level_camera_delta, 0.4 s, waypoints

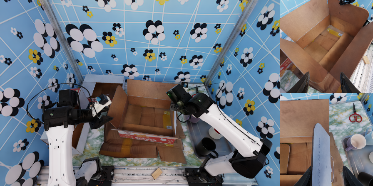R 217 585 416, 13 75 65, 98 0 -19, 50. L -144 534 317, 69 59 42, 50 4 -86, 52. Camera 886, 1 76 64, 100 -1 0

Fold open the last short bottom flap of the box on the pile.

R548497475511501526489 L533511462528555513503
